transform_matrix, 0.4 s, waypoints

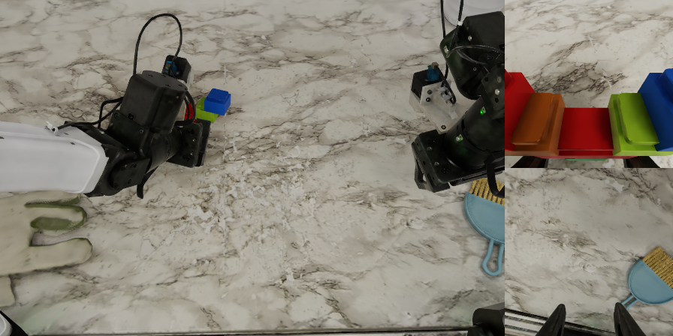R 216 -253 127, 15 4 -99, 28 -96 0, 48. L 349 97 57, 70 -24 -67, -31 -95 1, 63. Camera -115 1 697, 52 -1 -86, -2 -100 0
right matrix: 0.948 0.279 0.155 0.216 0.276 -0.960 0.043 -0.253 0.161 0.002 -0.987 0.127; gripper: 0.048
left matrix: 0.641 -0.308 0.703 0.349 -0.198 -0.951 -0.236 0.097 0.742 0.012 -0.671 0.057; gripper: 0.063

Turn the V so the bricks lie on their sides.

right matrix: 0.948 0.279 0.155 0.216 0.276 -0.960 0.043 -0.253 0.161 0.002 -0.987 0.126; gripper: 0.047
left matrix: 0.890 -0.182 0.417 0.298 -0.166 -0.983 -0.073 0.084 0.423 -0.005 -0.906 0.054; gripper: 0.052
